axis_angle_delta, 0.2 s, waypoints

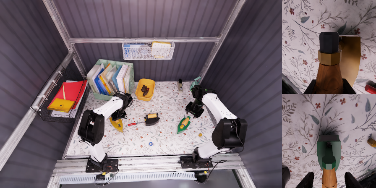R 275 -314 142, -1 0 -100, -72 -69 1, 43. L 285 234 103, -1 39 -92, 51 -79 -34, 33. Camera -118 57 883, 63 -2 -78, -4 -100 0

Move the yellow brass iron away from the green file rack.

right position: 0.1 0.0 -0.1; rotation: -0.14 -0.99 0.02 0.3; gripper: 4.4
left position: -0.4 -0.2 -0.6; rotation: -0.72 0.69 -0.08 1.6; gripper: 5.4
